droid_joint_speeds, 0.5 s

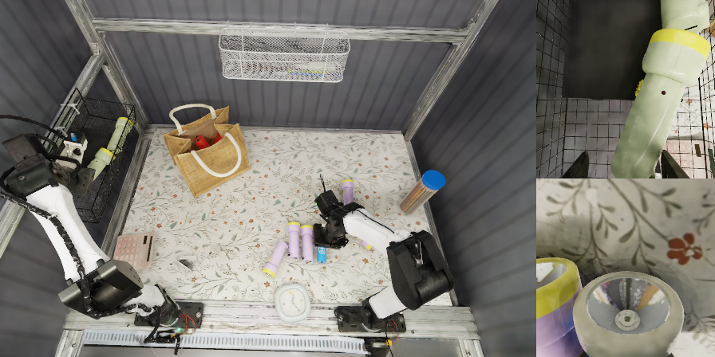R joints 24 91 49 -43 -7 28, 228 -173 23, 0 14 -99, -4 -99 -14, 34. L joints 39 86 101 -68 7 43, 299 524 314, 54 29 -79, -1 -94 -34, 53. Camera -98 6 968, 53 1 -85, 2 -100 0

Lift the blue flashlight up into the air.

[-0.03, -0.12, 0.19, -0.31, 0.00, -0.03, 1.00, -0.18, 0.24, 0.81, -0.53, -0.04, -0.20, 0.41]
